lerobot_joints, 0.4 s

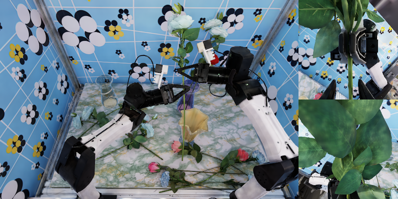R joints 17 95 109 -22 -60 35, 365 -48 480, 23 97 -6, 71 -21 -67, 3. L joints -35 96 77 43 45 -61, 323 -65 433, 13 -95 28, -74 9 67, 35. Camera -114 67 888, 64 0 -77, 1 -100 0
{"right_j1.pos": 17.1, "right_j2.pos": 94.8, "right_j3.pos": 109.2, "right_j4.pos": -21.8, "right_j5.pos": -60.2, "right_j6.pos": 35.3, "right_grip.pos": 3, "left_j1.pos": -34.7, "left_j2.pos": 95.8, "left_j3.pos": 76.8, "left_j4.pos": 42.5, "left_j5.pos": 45.0, "left_j6.pos": -60.8, "left_grip.pos": 38}

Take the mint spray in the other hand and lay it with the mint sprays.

{"right_j1.pos": 17.0, "right_j2.pos": 94.9, "right_j3.pos": 109.1, "right_j4.pos": -21.6, "right_j5.pos": -60.6, "right_j6.pos": 35.3, "right_grip.pos": 0, "left_j1.pos": -34.8, "left_j2.pos": 95.6, "left_j3.pos": 76.9, "left_j4.pos": 42.3, "left_j5.pos": 44.9, "left_j6.pos": -60.8, "left_grip.pos": 0}
